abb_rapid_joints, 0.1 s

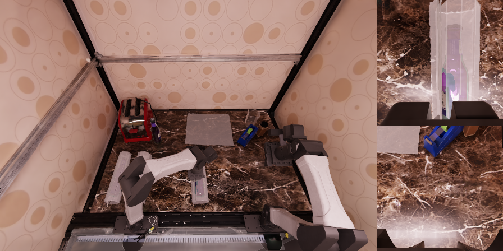R joints -6 64 71 -73 -3 -6, 200 -322 200, 41 0 -91, 0 -100 0, 50. L joints -56 104 78 -58 -12 -56, 183 28 67, 23 3 -97, 1 -100 -3, 3. Camera -125 62 876, 64 -1 -77, -1 -100 0
T_ROB_R: MoveAbsJ [-6.2,64.3,71.2,-72.9,-2.7,-5.8], vmax, fine, tool0;
T_ROB_R: g_MoveTo 50.3;
T_ROB_L: MoveAbsJ [-56.5,104.4,78.2,-58.3,-11.9,-55.9], vmax, fine, tool0;
T_ROB_L: g_MoveTo 2.7;

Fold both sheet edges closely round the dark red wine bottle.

T_ROB_R: g_MoveTo 50.1;
T_ROB_L: MoveAbsJ [-57.9,106.2,82.6,-59.6,-12.8,-57.7], vmax, fine, tool0;
T_ROB_L: g_MoveTo 0.0;
